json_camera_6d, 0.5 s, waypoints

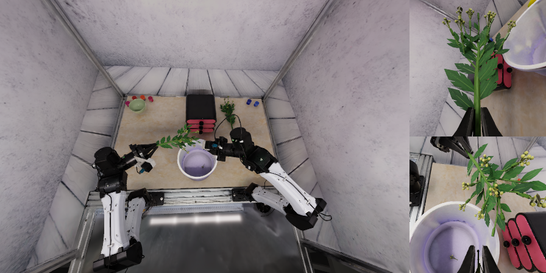R 8 52 630, -85 -3 53, 14 -97 18, 8. L -236 47 636, 76 -48 44, 14 78 61, 7. Camera 900, 6 -40 -91
{"right": {"position": [0.008, 0.052, 0.630], "rotation": [-0.507, -0.230, -0.831, 0.144, -0.973, 0.181], "gripper": 0.008}, "left": {"position": [-0.236, 0.047, 0.636], "rotation": [0.635, 0.403, -0.659, 0.143, 0.777, 0.613], "gripper": 0.007}}

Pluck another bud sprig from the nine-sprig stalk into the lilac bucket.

{"right": {"position": [0.006, 0.066, 0.637], "rotation": [-0.524, -0.181, -0.832, 0.109, -0.983, 0.146], "gripper": 0.041}, "left": {"position": [-0.235, 0.047, 0.634], "rotation": [0.636, 0.402, -0.658, 0.145, 0.776, 0.614], "gripper": 0.000}}
